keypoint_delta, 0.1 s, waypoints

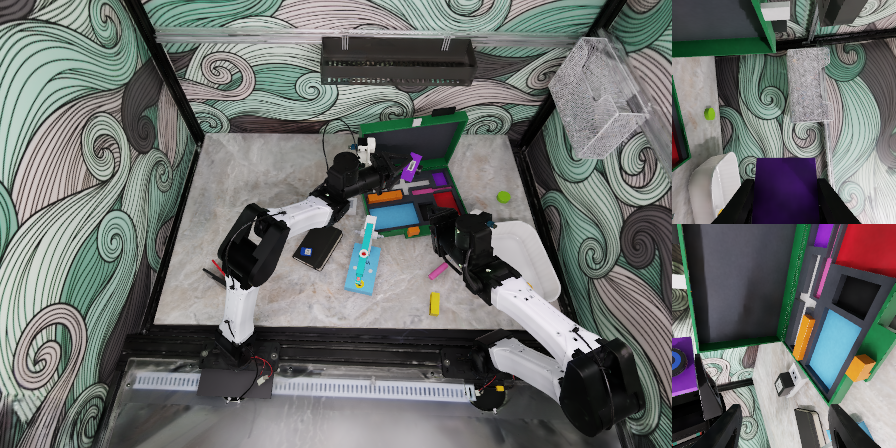R 240 782 472, -24 44 87, 25 89 -38, 60. L 169 704 586, 91 -1 41, 4 -100 -9, 40. Camera 956, -1 86 51, 100 1 0

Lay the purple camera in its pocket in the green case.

R494477513498445502486467526 L520509504497510506503486494
